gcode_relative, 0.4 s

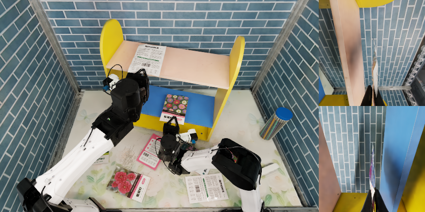R 374 -17 190, 97 -25 1, 1 -2 -100, 4. L 387 113 457, 99 -14 2, -2 0 100, 4. Camera -123 61 882, 64 -1 -77, -1 -100 1

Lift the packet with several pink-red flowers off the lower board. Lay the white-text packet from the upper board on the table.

T1 G91 G1 X0.0 Y0.0 Z0.0 A0.0 B0.0 C0.0 S0.0
T2 G91 G1 X-82.4 Y60.6 Z-34.9 A-0.4 B-3.4 C-4.7 S0.0
